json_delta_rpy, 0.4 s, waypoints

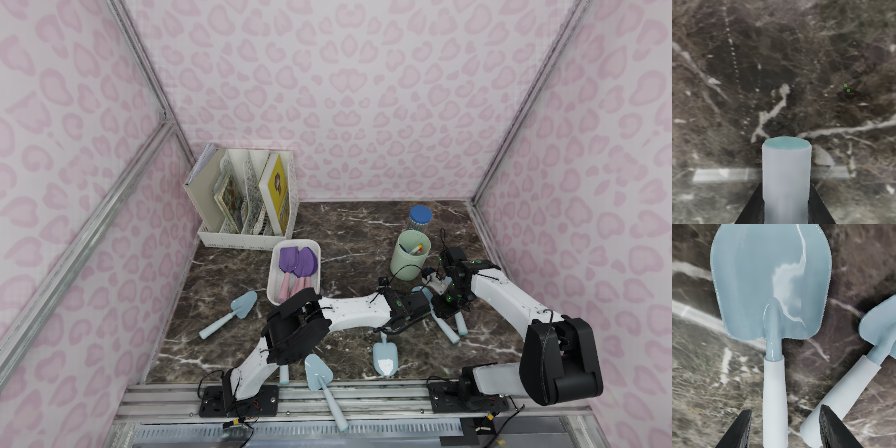R 220 -285 65, 3 -3 -100, 47 -88 4, 40. L 212 -97 30, 36 -4 -93, 0 -100 4, 23. Camera -119 60 894, 64 -2 -77, -2 -100 1

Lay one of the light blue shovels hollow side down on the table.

{"right": {"position": {"x": -8.1, "y": 4.1, "z": 0.0}, "rotation": {"roll": 1.7, "pitch": 1.9, "yaw": -0.4}, "grip": 0.44}, "left": {"position": {"x": 3.0, "y": 5.9, "z": -15.7}, "rotation": {"roll": 2.4, "pitch": -0.9, "yaw": 0.4}, "grip": 0.00}}
